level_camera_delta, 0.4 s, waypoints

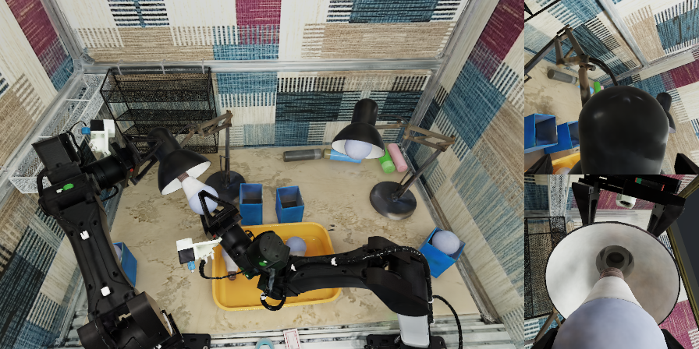R -129 545 389, -64 -39 67, 24 -92 -30, 64. L -242 477 478, 67 17 73, 44 -88 -20, 80. Camera 886, 0 76 65, 100 0 0

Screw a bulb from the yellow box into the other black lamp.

R495496508498502502494 L510497515502496503501
